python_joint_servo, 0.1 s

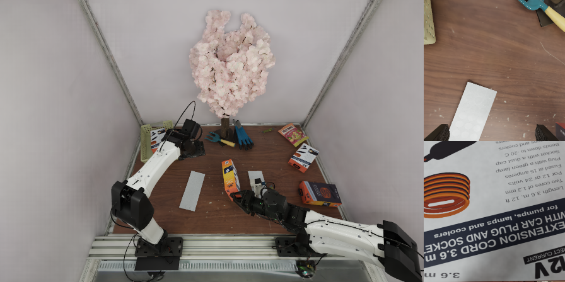R joints 60 53 20 10 0 87, 163 -23 161, 46 80 -39, -15 -36 -92, 39. L joints -24 93 89 -60 -5 -33, 364 162 212, 43 -9 -90, 14 -98 17, 77. Camera -120 59 887, 64 2 -77, 0 -100 -2
right.servo_j([1.048, 0.924, 0.357, 0.173, -0.001, 1.510])
right.gripper.move(0.039)
left.servo_j([-0.427, 1.627, 1.558, -1.047, -0.090, -0.570])
left.gripper.move(0.077)

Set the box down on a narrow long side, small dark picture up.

right.gripper.move(0.036)
left.servo_j([-0.535, 1.515, 1.507, -1.089, -0.125, -0.693])
left.gripper.move(0.078)
